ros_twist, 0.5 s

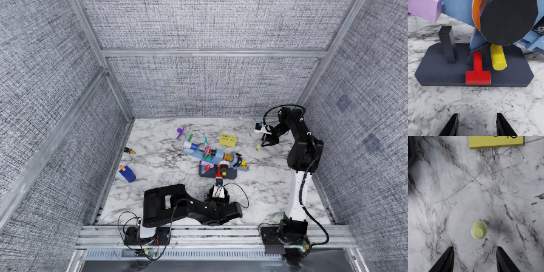R 465 -292 88, 4 44 -90, 96 -26 -9, 44. L 209 -17 48, 91 -8 -41, -8 -100 3, 40. Camera -132 55 878, 63 0 -78, 0 -100 0

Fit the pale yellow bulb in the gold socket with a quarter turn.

right_twist: {linear: {x: -0.007, y: 0.020, z: -0.007}, angular: {x: -0.27, y: 0.23, z: -1.10}}
right_gripper: {position: 0.044}
left_twist: {linear: {x: 0.000, y: 0.000, z: 0.000}, angular: {x: 0.00, y: 0.00, z: 0.00}}
left_gripper: {position: 0.040}
